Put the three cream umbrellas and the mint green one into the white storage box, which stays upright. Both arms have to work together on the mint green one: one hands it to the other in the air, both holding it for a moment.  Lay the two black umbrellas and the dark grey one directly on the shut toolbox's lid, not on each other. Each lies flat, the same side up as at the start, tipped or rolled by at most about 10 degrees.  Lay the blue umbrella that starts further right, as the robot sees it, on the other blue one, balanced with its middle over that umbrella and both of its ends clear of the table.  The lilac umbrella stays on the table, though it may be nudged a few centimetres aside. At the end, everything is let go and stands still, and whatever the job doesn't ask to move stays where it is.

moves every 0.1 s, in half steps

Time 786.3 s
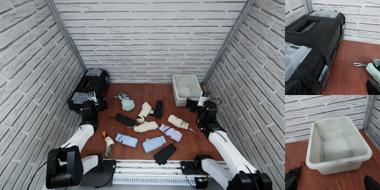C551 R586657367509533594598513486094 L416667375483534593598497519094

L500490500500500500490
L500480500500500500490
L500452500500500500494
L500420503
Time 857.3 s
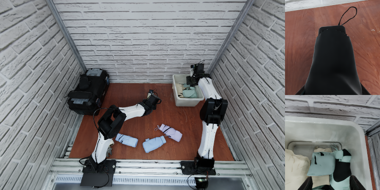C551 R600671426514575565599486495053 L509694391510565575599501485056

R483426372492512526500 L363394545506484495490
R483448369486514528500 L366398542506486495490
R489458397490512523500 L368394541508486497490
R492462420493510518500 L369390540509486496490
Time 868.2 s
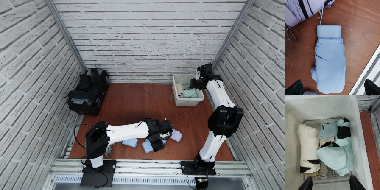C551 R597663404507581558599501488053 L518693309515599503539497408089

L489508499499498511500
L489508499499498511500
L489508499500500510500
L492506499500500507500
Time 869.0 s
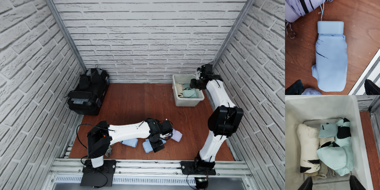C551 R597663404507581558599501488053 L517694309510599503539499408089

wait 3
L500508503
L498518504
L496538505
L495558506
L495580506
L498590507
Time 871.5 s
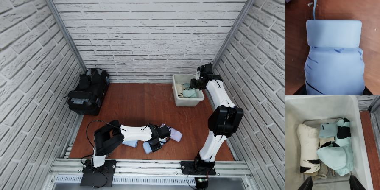C551 R597663404507581558599501488053 L517713310510599504540499409061

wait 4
L500490500
L501480502
L497452502500498500490
L495424504499494498490
L475394507499484498490
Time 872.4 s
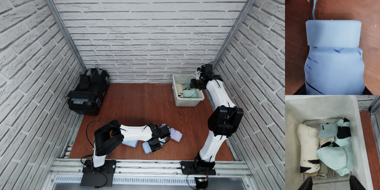C551 R597663404507581558599501488053 L515711310507600503540500409061

L461366512498472494490
L437366523499454488490
L416382529499440488490
L392420530497430490490
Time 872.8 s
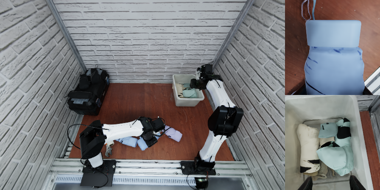C551 R597663404507581558599501488053 L505695314510599504558498418060

L374458523492424493490
L370480521491420494490
L377484524493418490490
L385488528496420488490
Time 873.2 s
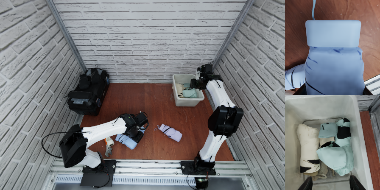C551 R597663404507581558599501488053 L482695317508600503585495448060

L389494530499420486490
L402500527501428484490
L414504526502436486490
L445500524505454486490
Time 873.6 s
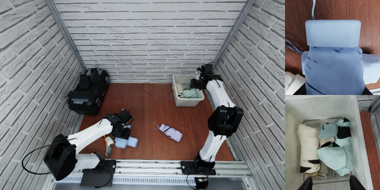C551 R597663404507581558599501488053 L463698319508600503598493483060

L470496523507466487490
L495488519509480488490
L508482517509490488490
L512480516510494490490
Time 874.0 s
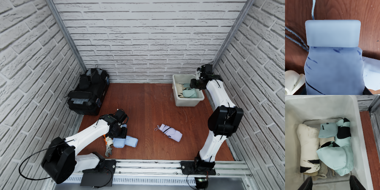C551 R597663404507581558599501488053 L459700320509600503599491492060

L511480517508494491490
L509480516508494491490
L508480514507494492490
L510480513508496494490
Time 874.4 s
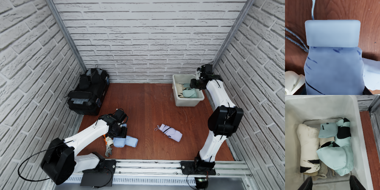C551 R597663404507581558599501488053 L460699321511599505599489493060

L509484511506498495490
L507488510
L506490508
L505492506
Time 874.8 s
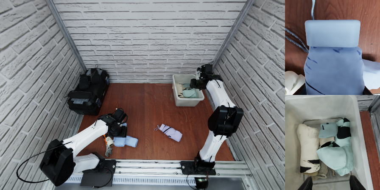C551 R597663404507581558599501488053 L460698321513599507599488494060

L504496505
hold
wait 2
L500506500
L500514500
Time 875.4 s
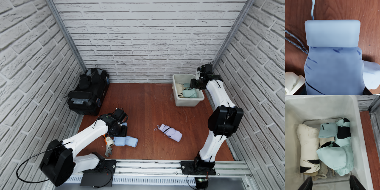C551 R597663404507581558599501488053 L461697322513599508599487494060

L500528497
L498542494
L494554489
L493556488495498504490
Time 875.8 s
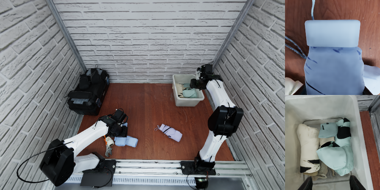C551 R597663404507581558599501488053 L461701323514598510599486494060

L496546491495500504490
L494538492495500504490
L494530492495500504490
L493526490494500505490
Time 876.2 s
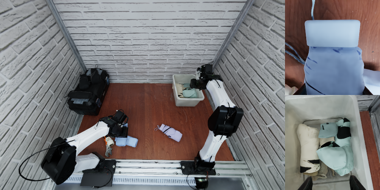C551 R597663404507581558599501488053 L461703324515598511599485494060

L492524486494500505490
L491524484492500506490
L491524484492500506490
L489524483492500506490
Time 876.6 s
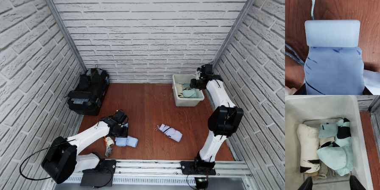C551 R597663404507581558599501488053 L461704323515598510599486494060

L491520484494500505490
L491512489
L493508490
L493506490
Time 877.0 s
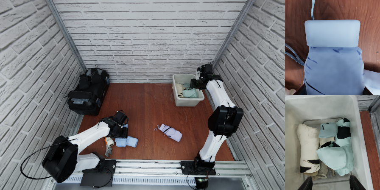C551 R597663404507581558599501488053 L461706323514599509599486494060

L494506492
L494506492
L495504494
L496504495
L498502497
L499502496
L499502496
L499502496
L499502496
L498500497
hold
hold
L498502497
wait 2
L498500497498500501526
L498500497498500501526
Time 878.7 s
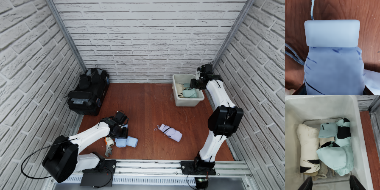C551 R597663404507581558599501488053 L460706322513599508599487495073

L498500497498500501523
L506496508
L507494512505500496500
L507494512505500496500
L507494512505500496500
L507488512
L506480511
L504464509
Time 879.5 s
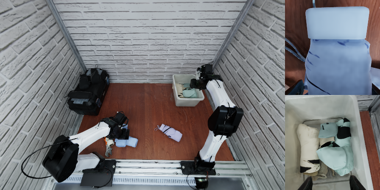C551 R597663404507581558599501488053 L460706321512599506599488495085

L506446511
L504422509504504499500
L502406506506508501500
L500398503505518506500
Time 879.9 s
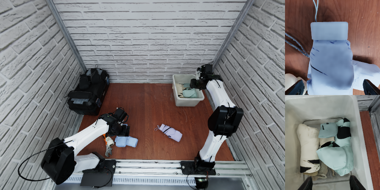C551 R597663404507581558599501488053 L462696323513599508599487493085

L496398495503528513500
L491412492502536519500
L487424490503538520500
L481450489500532520500
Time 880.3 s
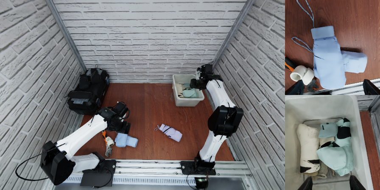C551 R597663404507581558599501488053 L463682324510599509597492478085

L483466491499526518500
L484482495501518514500
L489488499502512509500
L491490502502508506500
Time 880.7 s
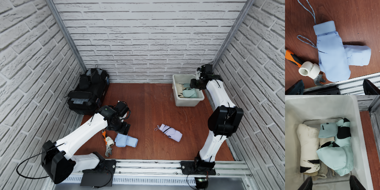C551 R597663404507581558599501488053 L461680322505600507596497471085

L495490504504504505500
L496490505504504502500
L498490507504504502500
L498492507
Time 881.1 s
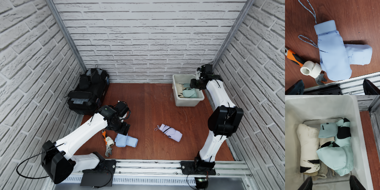C551 R597663404507581558599501488053 L461679322504600507595498469085

L499494506
hold
hold
hold
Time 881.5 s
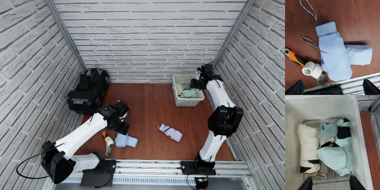C551 R597663404507581558599501488053 L461678323504600508595499468085

hold
hold
hold
hold
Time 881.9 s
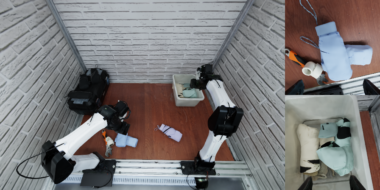C551 R597663404507581558599501488053 L461678323504600508595499468085

hold
hold
hold
hold
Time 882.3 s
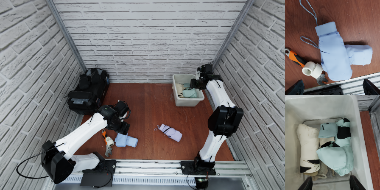C551 R597663404507581558599501488053 L461678323504600508595499468085

hold
hold
hold
hold
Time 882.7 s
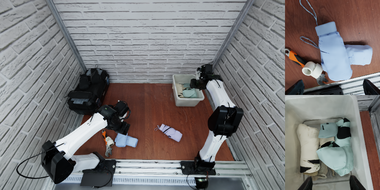C551 R597663404507581558599501488053 L461678323504600508595499468085

done
